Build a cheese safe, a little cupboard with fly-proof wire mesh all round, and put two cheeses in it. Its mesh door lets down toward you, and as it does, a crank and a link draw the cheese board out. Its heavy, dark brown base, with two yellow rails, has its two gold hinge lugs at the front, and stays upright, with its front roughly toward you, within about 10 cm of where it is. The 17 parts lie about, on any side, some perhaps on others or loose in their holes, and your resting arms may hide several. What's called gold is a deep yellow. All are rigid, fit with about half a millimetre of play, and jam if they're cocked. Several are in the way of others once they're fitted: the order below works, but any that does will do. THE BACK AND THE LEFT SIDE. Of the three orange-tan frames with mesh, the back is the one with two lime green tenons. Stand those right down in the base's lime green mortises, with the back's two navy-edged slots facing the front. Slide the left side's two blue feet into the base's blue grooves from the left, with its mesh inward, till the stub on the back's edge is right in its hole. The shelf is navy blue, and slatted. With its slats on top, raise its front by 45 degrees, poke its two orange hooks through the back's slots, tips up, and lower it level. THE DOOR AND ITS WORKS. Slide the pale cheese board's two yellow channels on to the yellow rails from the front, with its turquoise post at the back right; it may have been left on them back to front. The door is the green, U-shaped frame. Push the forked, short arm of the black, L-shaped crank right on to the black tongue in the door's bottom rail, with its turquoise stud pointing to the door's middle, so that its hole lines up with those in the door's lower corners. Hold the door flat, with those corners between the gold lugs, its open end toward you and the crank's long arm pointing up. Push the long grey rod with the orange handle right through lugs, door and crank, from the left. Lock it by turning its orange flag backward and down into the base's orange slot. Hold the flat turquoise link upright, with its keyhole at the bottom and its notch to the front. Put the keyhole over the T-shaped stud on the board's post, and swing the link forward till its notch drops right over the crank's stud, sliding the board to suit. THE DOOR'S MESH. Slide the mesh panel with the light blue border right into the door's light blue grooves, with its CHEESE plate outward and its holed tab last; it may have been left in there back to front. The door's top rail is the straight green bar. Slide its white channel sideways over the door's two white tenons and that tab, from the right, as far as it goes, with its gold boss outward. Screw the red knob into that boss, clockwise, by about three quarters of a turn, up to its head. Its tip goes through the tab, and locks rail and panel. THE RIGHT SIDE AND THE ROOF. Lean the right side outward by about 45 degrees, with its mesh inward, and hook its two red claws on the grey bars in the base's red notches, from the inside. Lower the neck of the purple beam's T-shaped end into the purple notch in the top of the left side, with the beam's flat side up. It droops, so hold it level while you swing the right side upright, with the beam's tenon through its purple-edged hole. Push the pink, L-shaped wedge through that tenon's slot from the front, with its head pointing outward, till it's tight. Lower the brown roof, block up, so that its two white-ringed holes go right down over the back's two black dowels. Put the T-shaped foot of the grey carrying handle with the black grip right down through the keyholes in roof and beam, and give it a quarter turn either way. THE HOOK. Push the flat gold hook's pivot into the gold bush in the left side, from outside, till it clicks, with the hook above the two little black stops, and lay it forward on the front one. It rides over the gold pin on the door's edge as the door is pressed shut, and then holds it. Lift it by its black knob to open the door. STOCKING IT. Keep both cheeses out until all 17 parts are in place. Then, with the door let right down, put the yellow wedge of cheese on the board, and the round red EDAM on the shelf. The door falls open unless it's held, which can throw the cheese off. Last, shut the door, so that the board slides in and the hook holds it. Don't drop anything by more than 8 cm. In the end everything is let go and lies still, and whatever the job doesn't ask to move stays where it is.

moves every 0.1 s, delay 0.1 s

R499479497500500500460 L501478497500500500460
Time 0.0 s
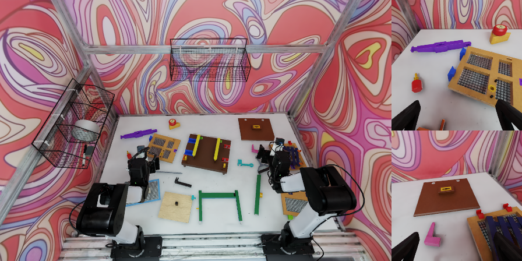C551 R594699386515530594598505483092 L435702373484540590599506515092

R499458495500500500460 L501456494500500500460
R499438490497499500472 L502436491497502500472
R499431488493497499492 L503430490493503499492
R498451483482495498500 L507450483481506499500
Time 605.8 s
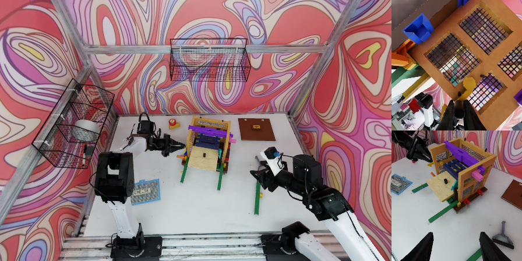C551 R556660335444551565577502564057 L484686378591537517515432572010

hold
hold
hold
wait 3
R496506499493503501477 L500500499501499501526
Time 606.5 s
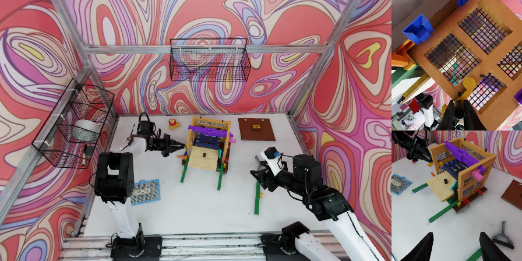C551 R556660335444551565577502564057 L484686378591537517515431571010

R491512498486506502477 L500500499501499501526
R489515497483509501488 L487493495502499501520
R492515499483512501500 L476481492504501499500
R497513500485514501500 L467472489505503499500
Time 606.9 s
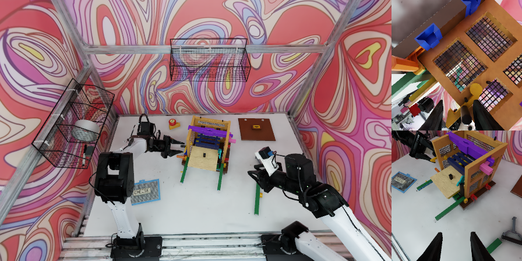C551 R552663334444558559577510563035 L482689378589541518516434573035

R497514500484517500500 L472463485513505502500
R494516499482518499500 L484460478518508505500
R491519498481520497500 L501462472522512507500
R492521499481522496500 L511464472525513508500
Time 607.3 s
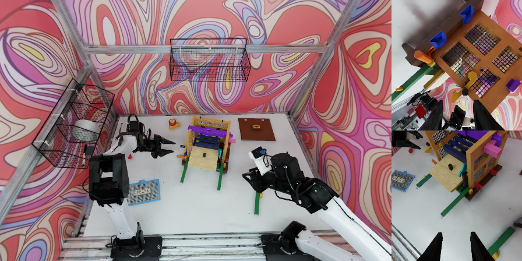C551 R547668333450568554583520553035 L472684375587545521521429568035

R492522499483524495500 L512471474525513509500
R493522499485525494500 L511476475524512510500
R492522499488527492500 L508477478525511510500
R492522500491528491500 L507478478525511510500
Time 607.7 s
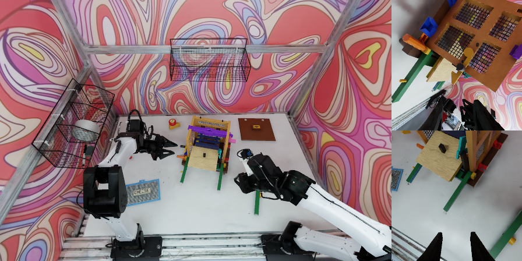C551 R541677331463581546591522534035 L475678368583551521536421549035

R490524500495529489500 L507478478525511510500
R491525501498530488500 L507478479526511510500
R490525501503529488500 L506479479526511510500
R490525503507529489500 L505479480526511510500
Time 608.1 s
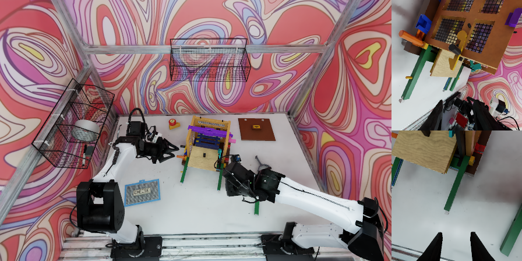C551 R533686329482588544598513513035 L477675361578557525550418529035

R490525503513527489500 L504479482527511510500
R489524504517526490500 L504480483527511510500
R488522504522523492500 L503480483527512511500
R488520505526520495500 L502480483528512511500
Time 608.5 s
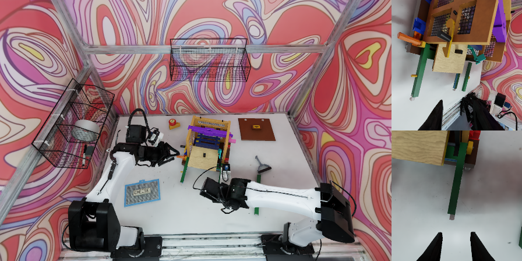C551 R526697327502585552600502493035 L478672355573561530562422507035

R495509508522515497500 L501481483528512511500
R501498511516510500500 L501483482527511511500
R505489512511507500500 L501482483527511511500
R506489511509505499500 L500482484527511511500
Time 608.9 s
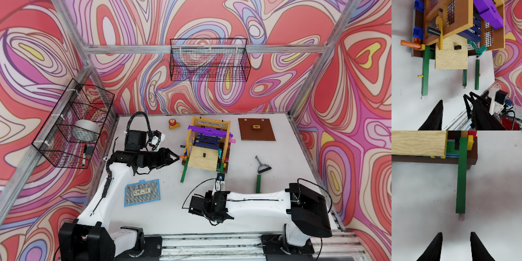C551 R522703326510577564598502482035 L478669348568563538572433483035

R507490509507504498500 L499482485528511511500
R508492507506503497500 L499483485528511511500
R508494506504502496500 L498483485528511512500
R507496504503501496500 L498483486527511512500
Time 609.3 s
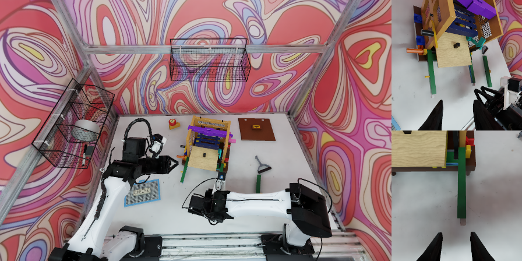C551 R522701327510574567598504480035 L477667343563563545577446466035

R505498502501500497500 L497483487527510512500
R503500500 L497484487527510512500
R502501499 L498487492521508508500
L498486494520508508500
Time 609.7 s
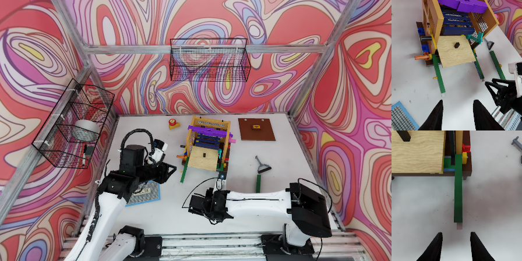C551 R523700328513572568598502479035 L475665337559561554580468450035

L499486495519507507500
L499487493519507507500
L501485494516507504500
L501485496516506504500
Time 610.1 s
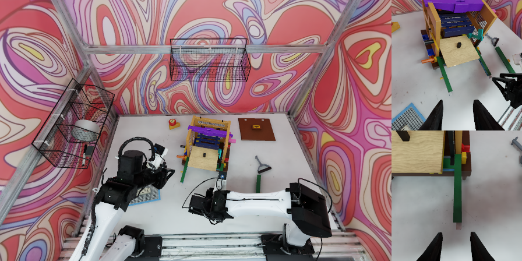C551 R523700328513572568598502479035 L473665335556559559580480444035

L501486496516506505500
L500487494517506506500
L500487494516506505500
L501485496514505503500
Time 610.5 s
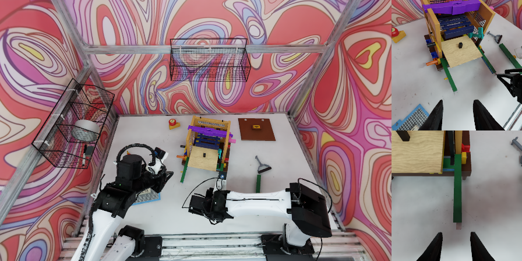C551 R523700328513572568598502479035 L472665334553557563580491440035

L503486499511505501500
L504487501508505500500
L505488501507504499500
L505488500507504498500
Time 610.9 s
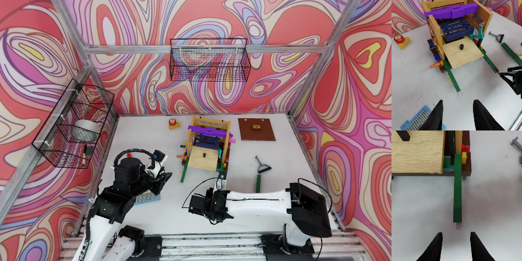C551 R523700328513572568598502479035 L471664333553555565579496439035

L505488500506504498500
L504489500506504498500
L504491499504503498500
L504493498502503498500
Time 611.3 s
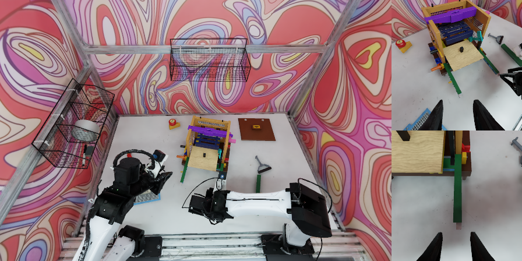C551 R523700328513572568598502479035 L472662333554553566578498437035

L503496498
L501498499
hold
hold
